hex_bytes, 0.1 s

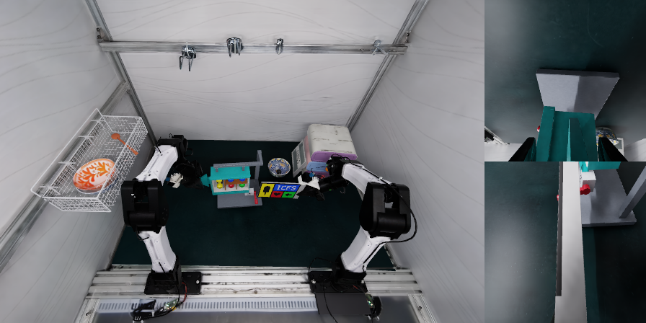R 261 740 444, -79 62 1, -1 -2 100, 4. L -171 719 483, 42 91 2, -11 3 99, 49. Camera 865, 1 76 64, 100 -1 0

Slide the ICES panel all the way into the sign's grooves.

800800800800800800FFF7FE80C7FF800800800713
